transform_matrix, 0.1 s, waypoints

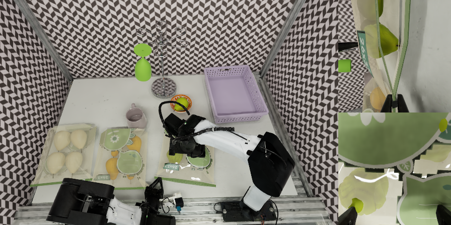R 218 -77 83, 6 0 -100, -11 -99 0, 94. L 119 41 37, 91 -24 -33, -33 5 -94, 8. Camera -88 -14 861, 55 0 -83, -2 -100 -2
right matrix: 0.992 -0.112 0.059 0.218 -0.112 -0.994 -0.003 -0.077 0.059 -0.004 -0.998 0.083; gripper: 0.094
left matrix: -0.240 -0.327 0.914 0.119 -0.970 0.047 -0.237 0.041 0.035 -0.944 -0.329 0.037; gripper: 0.008

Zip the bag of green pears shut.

right matrix: 0.992 -0.123 -0.023 0.201 -0.124 -0.990 -0.060 -0.089 -0.015 0.063 -0.998 0.061
left matrix: -0.240 -0.319 0.917 0.119 -0.970 0.039 -0.240 0.029 0.040 -0.947 -0.319 0.037; gripper: 0.003
